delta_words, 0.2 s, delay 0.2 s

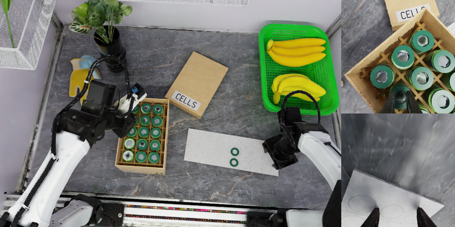R 359 883 155, -1 100 -9, 36 -8 -93, 49. L -120 732 256, 36 86 35, 70 0 -71, 17. Camera 901, 0 94 34, 100 0 0

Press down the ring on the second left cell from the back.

R down 2 near 4 tipnear 1 open 1 L left 3 down 13 near 6 tipnear 2 tipleft 1 open 1
